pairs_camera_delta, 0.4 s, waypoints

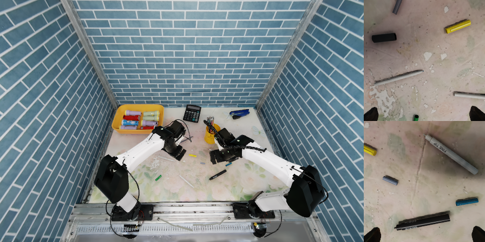R 210 207 828, -10 44 89, 97 -15 19, 94. L -42 175 830, 14 47 87, 83 42 -36, 94. Camera 883, 0 -64 -77

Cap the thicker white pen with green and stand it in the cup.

R: position x=+2 y=+4 z=-14 rotation rx=-3.5 ry=+2.4 rz=-2.4 | L: position x=+0 y=+3 z=-13 rotation rx=-2.8 ry=-2.3 rz=+2.6
